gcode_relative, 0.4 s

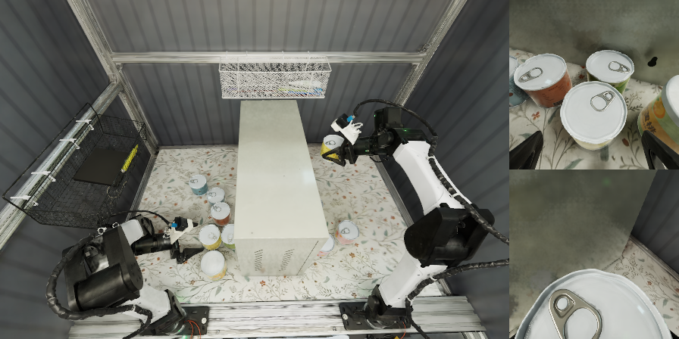R 458 -211 273, 45 69 -56, 82 -57 -4, 74. L 235 260 72, 30 -84 -45, -94 -33 0, 91. Camera -51 60 794, 63 -1 -77, -2 -100 -1

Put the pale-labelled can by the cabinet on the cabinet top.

T1 G91 G1 X-19.1 Y10.5 Z62.4 A0.5 B-0.4 C-1.7 S33.1
